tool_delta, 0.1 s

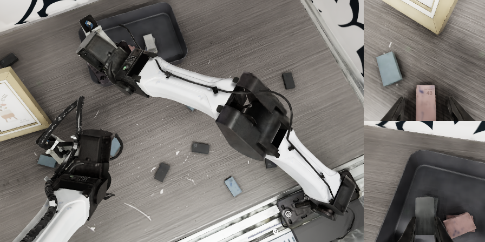R -198 702 348, -40 72 57, 82 1 57, 21. L -272 743 91, -53 76 37, 59 1 81, 55. Camera 760, 0 97 24, 100 0 0

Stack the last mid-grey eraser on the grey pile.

R498503508497504501490 L500500500500500500501
